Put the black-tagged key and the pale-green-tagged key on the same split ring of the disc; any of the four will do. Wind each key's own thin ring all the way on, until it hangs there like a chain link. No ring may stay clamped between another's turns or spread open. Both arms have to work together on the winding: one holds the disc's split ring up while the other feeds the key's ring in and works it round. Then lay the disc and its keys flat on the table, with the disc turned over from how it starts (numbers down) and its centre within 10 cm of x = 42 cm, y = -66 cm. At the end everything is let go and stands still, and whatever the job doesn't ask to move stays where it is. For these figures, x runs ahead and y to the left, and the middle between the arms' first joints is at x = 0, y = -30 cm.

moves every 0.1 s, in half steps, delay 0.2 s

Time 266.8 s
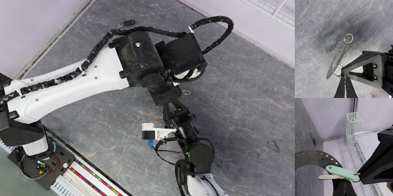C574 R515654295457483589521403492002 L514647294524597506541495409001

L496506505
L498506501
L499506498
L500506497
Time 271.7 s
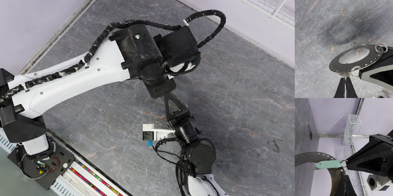C574 R515654295457483588502402482002 L510650300518598509543500410002

L500502497
L502502496
L504504492
L506504491
L507504490
L506506491
L506506491
L506506491
L506504491
L506506491
L504504492
L500506497
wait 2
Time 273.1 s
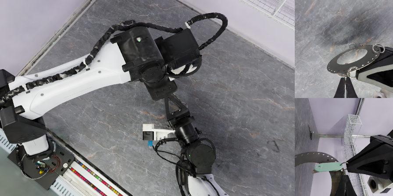C574 R515654295457483588502402482002 L511650299519598508542500409002

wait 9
L502500499
L502500496
L504500495
L504500495
L505500494
L506500491
L506500491
L505500494
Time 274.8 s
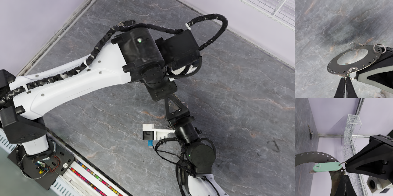C574 R515653295457483588502402482002 L511651299518598509543500410001

L504500495
L504500495
L505500496
L505500496
L505500496
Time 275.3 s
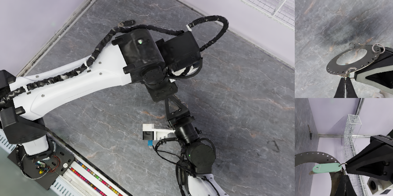C574 R515653295457483588502402482002 L511651299518598509543500410001

L505498496
L505500496
L503500498
hold
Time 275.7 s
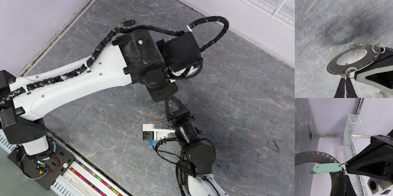C574 R515653295457483588502402482002 L511651299518598510543501410001

hold
hold
hold
hold
hold
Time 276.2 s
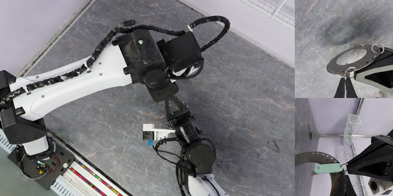C574 R515653295457483589502402482002 L512650299518598510543501410001

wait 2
L502502496
L502502493
L502500493
L504500492
L505500489
L506500488
L506500488
L506500488
L505500489
L505500489
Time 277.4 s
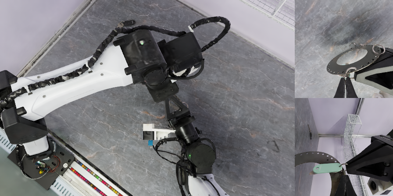C574 R515653295457483589502402482002 L512650299518598510544501410001

L505500489
L505500489
L505500489
L503500490
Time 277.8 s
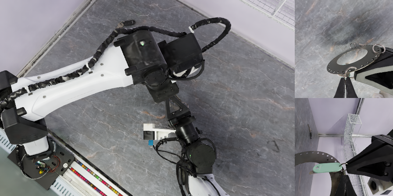C574 R516653295457483589502402482002 L512650298517598511544502410001

L504500492
L504500492
L504500492
L502500493
L502500493
L502500493
L502500493
L502500493
L502500493
L502500493
L502500493
L504502495
L504502495
L504504495
L505506496
L505506496
L505506496
L505506496
L505506496
L505506496
L505506496
L505506496
L505506496
L505506496
L505504496
L505504496
L505504496
L505504496
L505506496
L505508496
L505510496
L505510496
R499496498 L505508496
R497494500 L505506496
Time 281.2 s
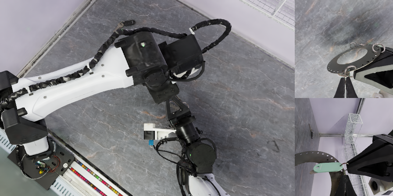C574 R516654296457484589502402483002 L512651298517598511544502410002

R499492498 L505506496
R497492500 L505506496
R497492500 L505504496
R497492500 L505504496
R497492500 L505504496
R497492500 L505504496
R497492500 L505504496
R499492498 L505504496
R497492500 L505504496
R497492500 L505504496
R497492500 L505504496
R497492500 L504504499
R497492500 L501504502
R497492500 L501504504
R497492500 L500506507
R497490500 L500504507
R499490498 L500504507
R497490500 L499504506
R497490500 L499504506
R497490500 L499504506
R499490498 L499504506
R497490500 L499504506
R497490500 L499504506
R499490498 L499502506
R497488500 L499502506
R497488500 L499502506
R497488500 L499502506
R497488500 L499502506
R499488498 L499502506493502498499
R499488498 L499502506489502495499
R497488500 L500502507488502494499
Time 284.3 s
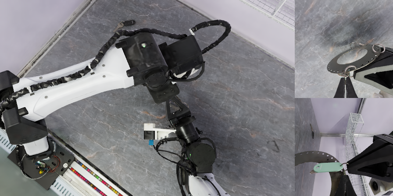C574 R516655296458485589502401484001 L512652298517598511544502410002

R499488498 L499502508487502492499
R499488498 L498502507487502492499
R496488498 L498502507487502492499
R496488498 L498498507487502492499
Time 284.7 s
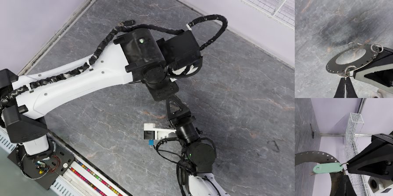C574 R516655296458485589502401484001 L512652299520598505545496411002

R499488498 L496496505487502492499
R499488498 L496496505487502492499
R499490498 L496498505488504494499
R499490498 L496498505488504494499
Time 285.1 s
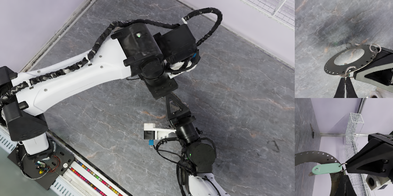C574 R516655296458485589502401484001 L512652299523597499545489411002

R499492498 L495498506488504494499
R500492500 L495500506491502494499
R500494500 L496500505493502498499
R500494500 L495502506
